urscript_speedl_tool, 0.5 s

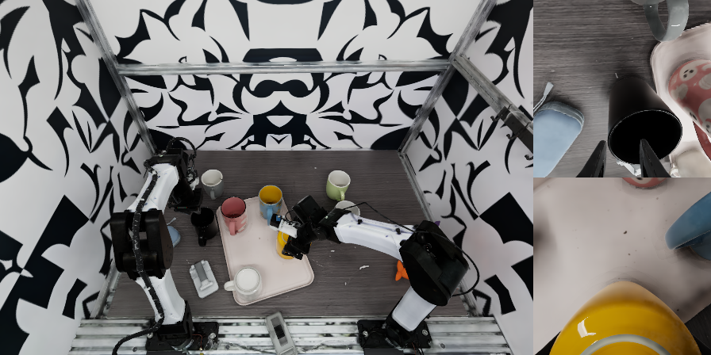R 74 832 387, -46 87 16, 31 -1 95, 82. L -248 773 470, 10 99 2, 100 -10 -2, 33. Camera 893, 0 78 62, 100 0 0

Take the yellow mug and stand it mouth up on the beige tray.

speedl(in_tool([0.045, -0.006, -0.074, 0.14, 0.16, 0.13]), a=5) # right
rq_move(92) # right
speedl(in_tool([0.055, 0.123, -0.089, -0.68, 0.80, 0.37]), a=5) # left
rq_move(163) # left
